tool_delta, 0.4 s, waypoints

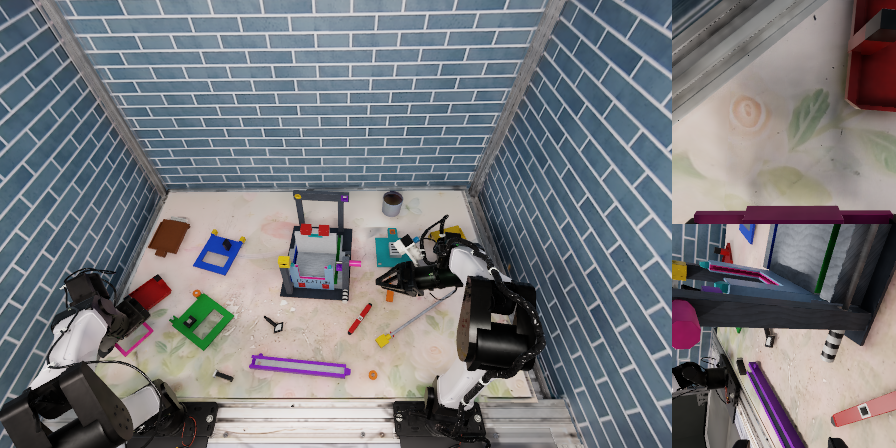R 110 742 402, -90 43 10, 44 87 21, 37. L -549 804 309, -30 92 24, 60 -1 80, 81. Camera 875, -1 78 63, 100 2 0

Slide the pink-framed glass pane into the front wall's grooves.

R522419485473483445501 L530606458473528548460
